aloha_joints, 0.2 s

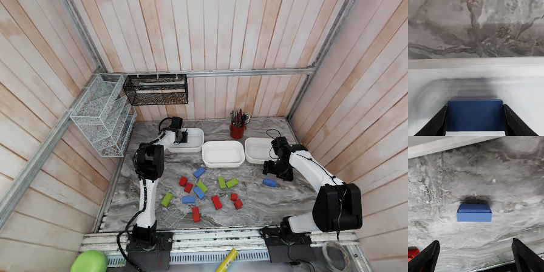R joints 3 82 59 -62 3 24, 250 -299 101, 7 -3 -100, -35 -94 1, 88. L joints -12 137 106 -27 -4 -8, 574 198 29, 54 -4 -84, -5 -100 1, 62. Camera -121 48 897, 63 0 -78, -3 -100 -2
[-0.203, 2.384, 1.855, -0.476, -0.073, -0.143, 0.66, 0.049, 1.435, 1.022, -1.084, 0.046, 0.413, 0.93]

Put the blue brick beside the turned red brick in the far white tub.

[-0.202, 2.398, 1.852, -0.438, -0.107, -0.143, 0.80, 0.049, 1.435, 1.022, -1.084, 0.046, 0.413, 0.92]
